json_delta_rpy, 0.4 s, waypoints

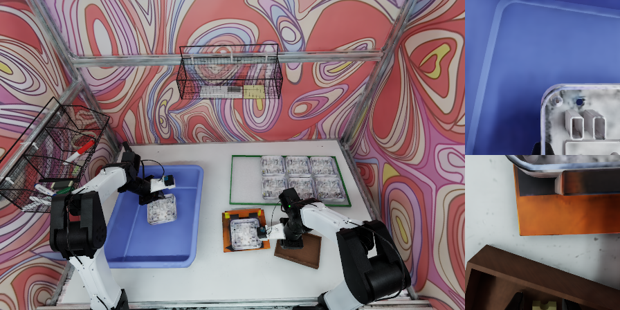R 233 -211 19, 0 15 -99, 100 0 0, 27. L 406 251 67, 18 -43 -88, -98 -20 -10, 2. Camera -100 -44 873, 66 1 -75, -1 -100 -3

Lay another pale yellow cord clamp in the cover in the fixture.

{"right": {"position": {"x": -2.0, "y": -0.6, "z": -3.7}, "rotation": {"roll": -0.3, "pitch": 0.9, "yaw": 0.0}, "grip": 0.22}, "left": {"position": {"x": -1.6, "y": 1.9, "z": -15.6}, "rotation": {"roll": -0.2, "pitch": 1.9, "yaw": 0.0}, "grip": 0.00}}
